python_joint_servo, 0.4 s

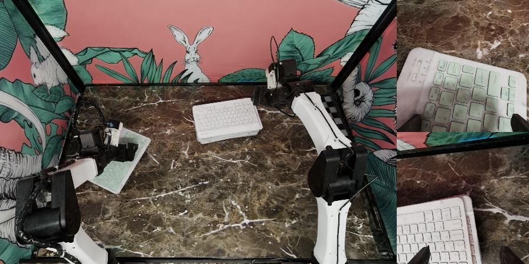R joints 9 134 124 -47 -9 13, 575 -192 129, 50 22 -84, 2 -97 -25, 67. L joints 13 109 52 4 21 14, 434 331 26, 63 -25 -73, -21 -97 14, 88. Camera 38 31 865, 48 2 -88, 0 -100 -2
right.servo_j([0.160, 2.344, 2.158, -0.821, -0.158, 0.228])
right.gripper.move(0.067)
left.servo_j([0.231, 1.903, 0.911, 0.076, 0.373, 0.251])
left.gripper.move(0.088)

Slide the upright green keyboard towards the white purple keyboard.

right.gripper.move(0.066)
left.servo_j([0.067, 1.845, 0.803, 0.051, 0.367, 0.179])
